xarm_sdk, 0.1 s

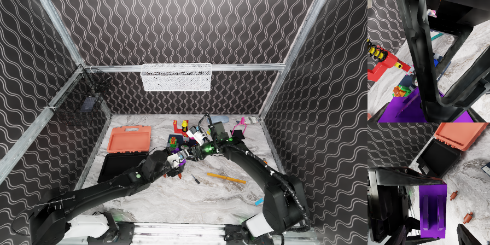R 287 -32 221, 0 88 -47, 67 -35 -66, 60. L 287 7 197, 70 -54 -47, -72 -53 -46, 79. Camera -82 -44 870, 66 4 -75, 3 -100 -3
right.set_servo_cartesian([287.2, -32.2, 220.8, -125.8, -35.9, 23.1])
right.set_gripper_position(541)
left.set_servo_cartesian([287.0, 6.6, 197.5, -136.0, -48.9, -89.8])
left.set_gripper_position(713)

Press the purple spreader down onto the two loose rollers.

right.set_servo_cartesian([289.8, -25.4, 215.7, -125.9, -36.2, 22.4])
right.set_gripper_position(544)
left.set_servo_cartesian([287.0, 6.6, 197.3, -136.0, -48.9, -89.8])
left.set_gripper_position(345)
